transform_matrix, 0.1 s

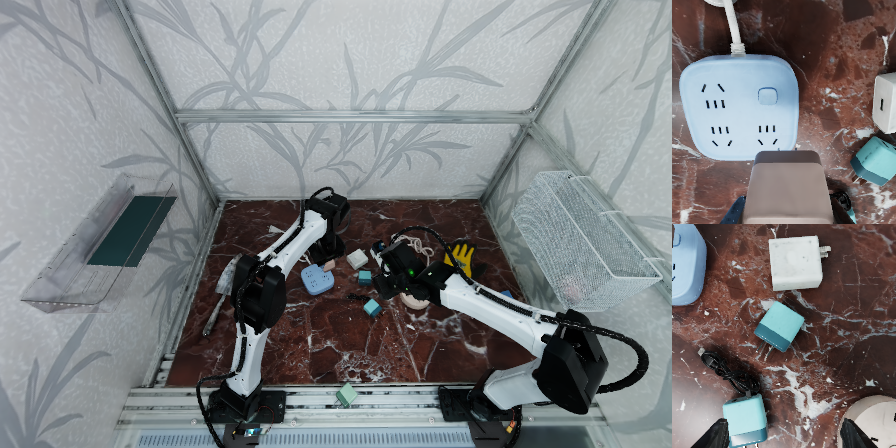R 300 -71 130, 48 23 -85, 48 -88 3, 61. L 367 95 121, 1 -4 -100, 45 -89 4, 40. Camera -80 77 864, 63 -1 -78, -1 -100 1
right matrix: 0.735 0.479 0.479 0.300 0.421 -0.877 0.231 -0.071 0.531 0.032 -0.847 0.130; gripper: 0.061
left matrix: 0.891 0.453 0.014 0.367 0.453 -0.890 -0.041 0.095 -0.006 0.042 -0.999 0.121; gripper: 0.040

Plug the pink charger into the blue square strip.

right matrix: 0.800 0.467 0.377 0.296 0.430 -0.884 0.182 -0.079 0.418 0.016 -0.908 0.115
left matrix: 0.892 0.452 -0.006 0.368 0.452 -0.892 -0.002 0.102 -0.006 -0.001 -1.000 0.110; gripper: 0.027
